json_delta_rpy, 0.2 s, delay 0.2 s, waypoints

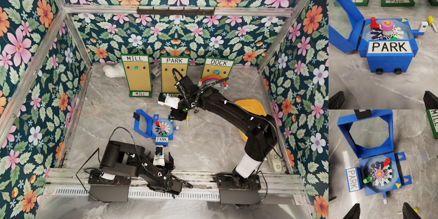R 266 18 191, 11 50 -86, 97 -23 -1, 52. L 114 71 44, 90 -1 -43, -2 -100 -2, 91. Camera -187 37 990, 51 2 -86, 3 -100 0

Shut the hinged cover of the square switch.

{"right": {"position": {"x": -0.2, "y": 37.3, "z": 5.4}, "rotation": {"roll": 0.7, "pitch": 0.4, "yaw": -1.1}, "grip": 0.58}, "left": {"position": {"x": 3.0, "y": -2.2, "z": 11.8}, "rotation": {"roll": -0.5, "pitch": -3.8, "yaw": -0.6}}}
